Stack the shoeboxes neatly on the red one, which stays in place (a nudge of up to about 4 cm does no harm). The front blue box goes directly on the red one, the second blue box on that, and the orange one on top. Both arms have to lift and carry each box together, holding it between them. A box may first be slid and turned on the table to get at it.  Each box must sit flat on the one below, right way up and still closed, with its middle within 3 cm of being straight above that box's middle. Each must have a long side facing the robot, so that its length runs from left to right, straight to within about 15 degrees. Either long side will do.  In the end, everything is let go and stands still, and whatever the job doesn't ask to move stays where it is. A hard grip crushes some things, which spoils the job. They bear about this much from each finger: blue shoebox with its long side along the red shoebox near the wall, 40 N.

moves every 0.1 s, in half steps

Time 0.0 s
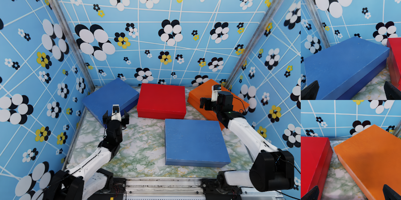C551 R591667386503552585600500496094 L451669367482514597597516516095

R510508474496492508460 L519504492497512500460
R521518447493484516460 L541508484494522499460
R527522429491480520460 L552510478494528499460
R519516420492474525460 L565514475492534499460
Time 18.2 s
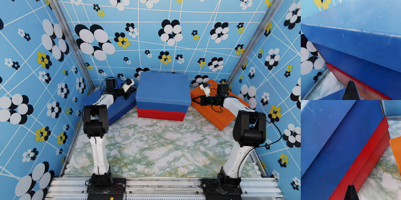C551 R574684400425549545566555551000 L476680421582529549546517413000

R549452447533514468500 L472522541483468498500
R552464437529516466500 L474522547483464498500
R547470459527514470500 L479522538483470498500
R546468462527514470500 L480520539485468497500
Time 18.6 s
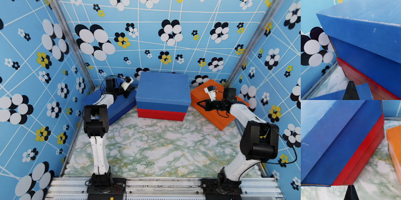C551 R578679388433553551574544551000 L473681427575531558557514419000

R549472455526516468500 L486518540485466497500
R553476438525518464500 L490518544485464497500
R547472456524516470500 L491520536485470497500
R548470458526516468500 L488520539485468497500
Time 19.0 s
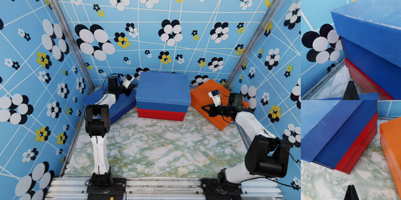C551 R582677378441557557580533550000 L474681431569533565565511425000

R550476454523516468500 L483522540485466497500
R555480437521518465500 L483522545485462497500
R546476455522514469500 L486522537485468497500
R544476453522514469500 L486522537485468497500
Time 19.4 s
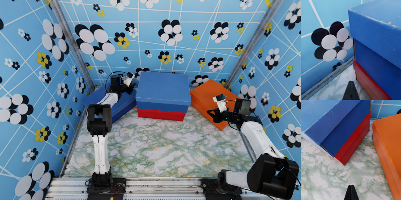C551 R587673367451559564586520548000 L473681437559535573575509435000

R548484448520516468500 L485522538485466497500
R554486433519518466500 L482526541482462497500
R546482452517516470500 L483532530482468497500
R535486479515510477500 L482536535479462496500
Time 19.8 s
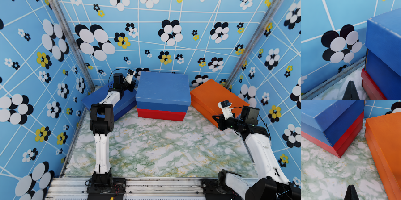C551 R591670357461559570590508544000 L473679443549536579583507445000

R525498503510508484500 L480538545476454496500
R523504509505508488500 L479536538479460496500
R522500511507508489500 L482536535477460498500
R520496512510506490500 L477540532477460498500
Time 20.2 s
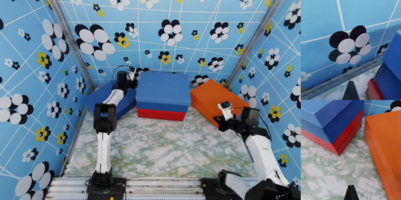C551 R591671356462561570590507543000 L474679449537538585591504458000

R521494514510506490500 L475538536477458498500
R520494515510506490500 L475542520480468498500
R520494515511506491500 L477546513480470498500
R521492516511506491500 L478546511480474498500
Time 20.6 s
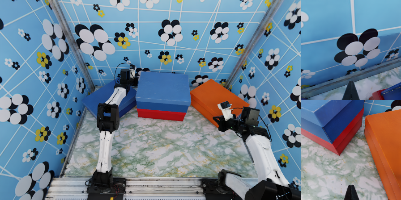C551 R591671355462561569590507544000 L473680454527541587595502469000

R521492516512506490500 L480540516483474498500
R521492516512506490500 L484538515483474498500
R521492516512506490500 L483538514483474498500
R520492515511506491500 L485540513482474500500
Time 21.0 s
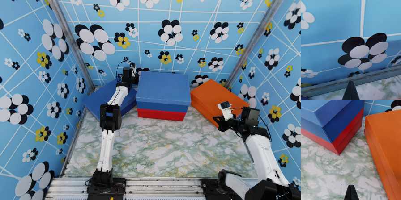C551 R592671355462561569590506544000 L473679457520542588597501478000

R520492515511506491500 L482542507483480501500
R518490516511506491500 L482544500484484500500
R517490514511506491500 L481546492484488500500
R517490514512506493500 L482542494487490500500
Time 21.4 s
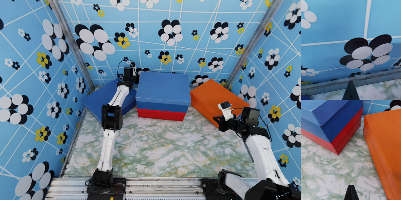C551 R592672356463562570590506543000 L472680458516544588598500482000

R515490516512506493500 L483540496487490500500
R514490514512504493500 L485538494487492500500
R515488516512504493500 L485538494488492502500
R515486516512504493500 L486536496490492500500
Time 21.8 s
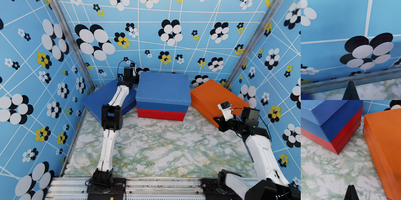C551 R592672355463562569590506543000 L472680458516545588598500482000

R515486516512504493500 L486534496490492500500
R514486514512504493500 L486534496490492500500
R513486515512504493500 L486534496490492500500
R513486515512504493500 L486534496490492500500
R514486514512504493500 L486534496490492500500
R514486514512504493500 L489532496490494500500
R513486515512504493500 L490530498493496501500
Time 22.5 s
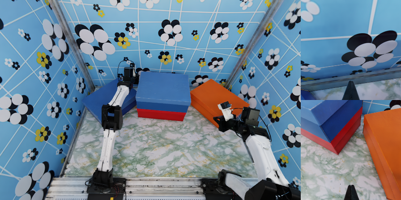C551 R592672355463562569590506543000 L471682458514547587599500485000

R513486515512504493500 L493524498494498499500
R514486514512504493500 L494516499
R514486514512504493500 L494514499
R513486515512504493500 L494514499
R513486515512504493500 L494514499
R513486515512504493500 L494514499
R514486514512504493500 L494514499
R514486514512504493500 L494514499
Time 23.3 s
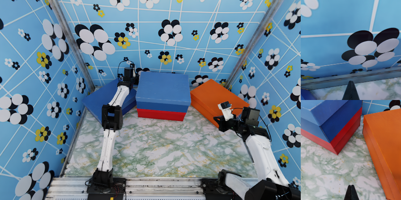C551 R593672356464562570590505543000 L471683458513547587599500485000

R511488514511504494500 L494514499
R513488513511504494500 L494514499
R512490511511504494500 L494514499
R512490511509504495500 L493544498488498502500
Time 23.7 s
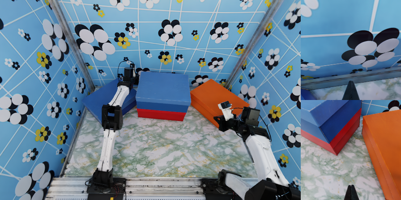C551 R593672356464561570590504543000 L471683458513548587599500485000

R510490510509504495500 L490574498481498502500
R510488510509504495500 L490574498481498502500
R510488510509504495500 L489576496483498504500
R510488510509504495500 L488564495484498503500
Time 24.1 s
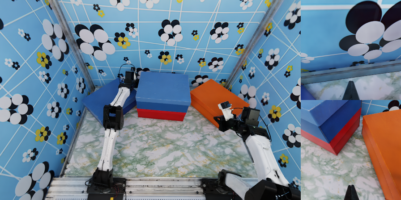C551 R593672356464561570590504543000 L471693457513554583599500485000

R509488511509504495500 L485568481478500505500
R509488511509504495500 L479578468471500506500
R508490509509502495500 L475582441461500506500
R506492508507502496500 L472586415452500508500
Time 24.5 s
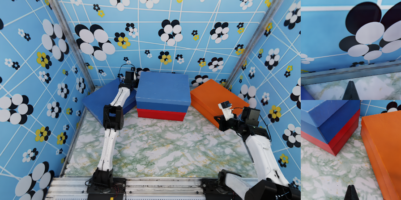C551 R593671357465561571591503542000 L471693457513554583599500485000

R505492506507502496500 L468586389445500509500
R507492505506502498500 L467590372439498508500
R507492505506502498500 L465590366439498508500
R505492506506502498500 L465590363441496507500
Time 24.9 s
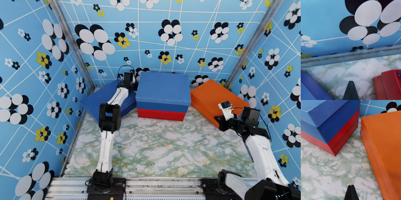C551 R593671357465561571591503542000 L469693445512563577599501484000

R505492506506502498500 L468588389448496506500
R505492506506502498500 L465586384453496505500
R505492506506502498500 L460584378457496504500
R505492506506502498500 L463586385457496504500
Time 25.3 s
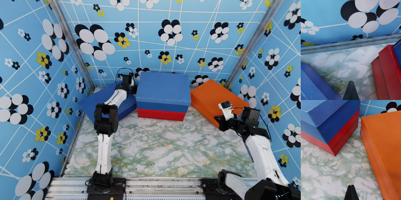C551 R593671357465561572591503542000 L467693436511567574599501484000

R505492506506502498500 L465586397457496504500
R504492505506502498500 L469584409458496506500
R503494503 L478572417458496506500
R501496502 L486558426457496504500
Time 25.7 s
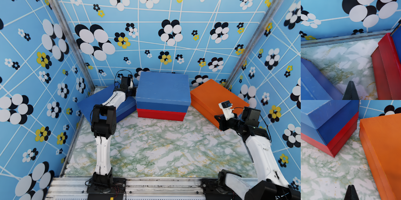C551 R594670357466559573591501542000 L466693431511568573599500485000

L489524436458496506500
L490488441460496505500
L475464453468494505500
L460444473483492504500
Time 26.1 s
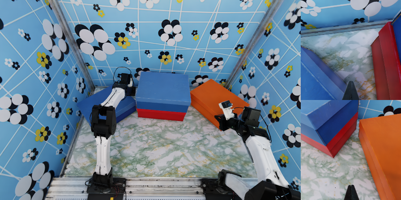C551 R594670357467559574591500541000 L465690426509577563599500486000

L437454492494488502500
L413470504500486503500
L402480510503484503500
L402478519507484502500
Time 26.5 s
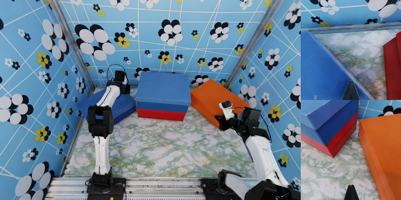C551 R594670357467559574591500541000 L455688426504578562600500493000

L408476524511486501500
L412476528514488501500
L439478527513492503500
L437478531515492503500
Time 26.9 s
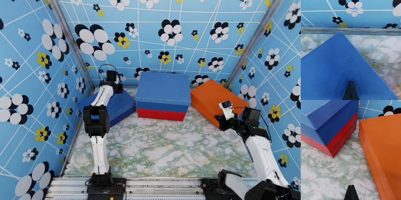C551 R594670357467559574591500541000 L440688429498577564600500503000

L431478533517492504500
L417474537518490503500
L430472531517492504500
L426470532517492504500
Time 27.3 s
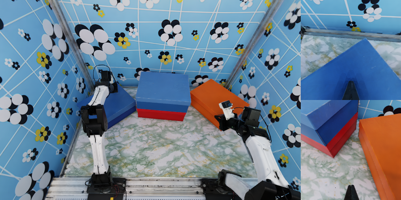C551 R594670357467559574591500541000 L429689432493575566600501509000

L427470534517492504500
L416470540519490505500
L434474530515494503500
L428476528515492503500
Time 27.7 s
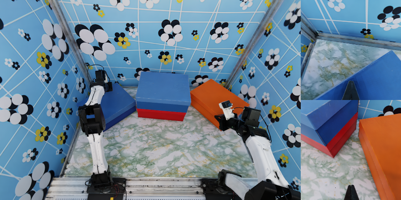C551 R594670357467559574591500541000 L419689435488572569599501516000

L426472530517492504500
L423468535518492506500
L435470528517494504500
L441472525514494504500
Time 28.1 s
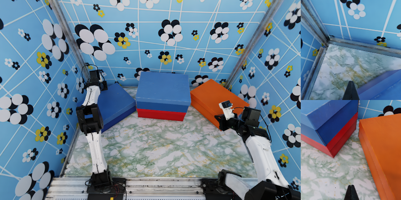C551 R594670357467559574591500541000 L408689438483569571598501522000

L449474523514496504500
L455472524514496504500
L458476519511496504500
L461474516510498502500
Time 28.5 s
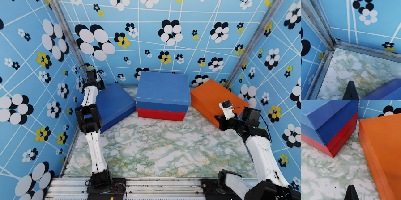C551 R594670357467559574591500541000 L402689441481566572597501525000

L466472515510498502500
L470476511510498502500
L475480507507498502500
L476482509507498502500
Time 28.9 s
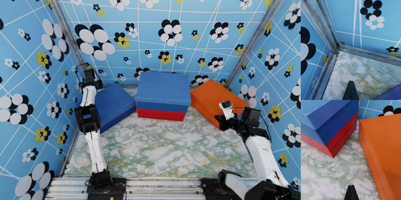C551 R594670357467559574591500541000 L399688442479565573596501526000

L473482512507498502500
L476480509507500502500
L481480505507500502500
L486480501
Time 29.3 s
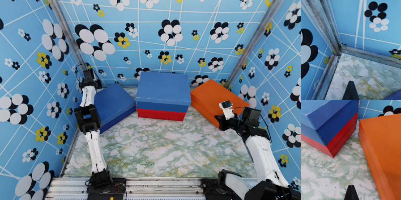C551 R594670357467559574591500541000 L397688443478564574596501527000

L491480502
L493480504
L493480504
L493480504
L493480504
L493480504
L493482504
L493482504
L495482504
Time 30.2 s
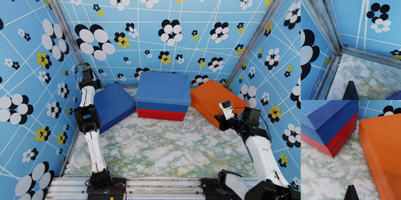C551 R594670357467559574591500541000 L396688443478564574596501528000

L500484503
L501484504
L501484504
L503484503
L501484504
L503484503
L503484503
L501484504
L503484503
L503484503
L501484504
L503484503
L503484503
L533484502501506502500
L561484502500512500500
L588484500498516501500
